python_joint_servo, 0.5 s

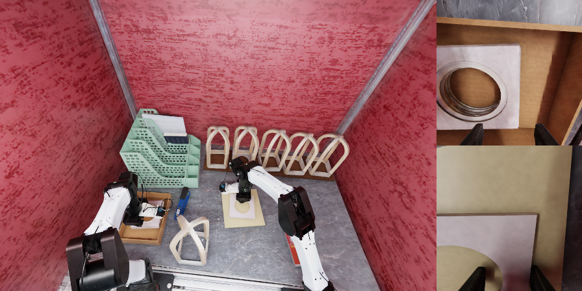R joints 33 135 113 -67 0 -57, 385 -53 21, 1 0 -100, 100 1 1, 39. L joints 21 79 55 -65 0 106, 206 383 84, 0 0 -100, -100 -9 0, 45. Camera -78 53 872, 69 4 -72, 9 -100 3
right.servo_j([0.579, 2.355, 1.969, -1.169, -0.004, -0.995])
right.gripper.move(0.039)
left.servo_j([0.360, 1.384, 0.956, -1.141, 0.002, 1.843])
left.gripper.move(0.045)

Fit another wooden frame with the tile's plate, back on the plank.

right.servo_j([0.571, 2.356, 1.993, -1.195, -0.011, -1.000])
